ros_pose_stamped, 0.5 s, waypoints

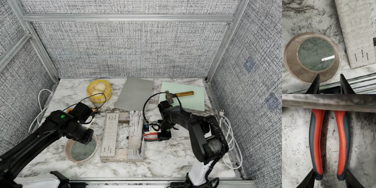R 272 -169 17, -3 24 -97, 100 4 -2, 50. L 203 202 136, 17 -5 -98, -30 -95 -1, 30. Camera -131 -64 872, 64 0 -77, 0 -100 0
right_pose: {position: {x: 0.2724, y: -0.1685, z: 0.0172}, orientation: {x: -0.689, y: -0.714, z: -0.078, w: 0.094}}
right_gripper: {position: 0.0496}
left_pose: {position: {x: 0.2034, y: 0.2023, z: 0.1361}, orientation: {x: 0.985, y: -0.151, z: 0.089, w: 0.011}}
left_gripper: {position: 0.0303}

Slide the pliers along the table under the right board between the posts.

right_pose: {position: {x: 0.2810, y: -0.1072, z: 0.0195}, orientation: {x: -0.700, y: -0.699, z: -0.101, w: 0.105}}
right_gripper: {position: 0.0458}
left_pose: {position: {x: 0.2035, y: 0.2021, z: 0.1360}, orientation: {x: 0.985, y: -0.151, z: 0.088, w: 0.012}}
left_gripper: {position: 0.0298}
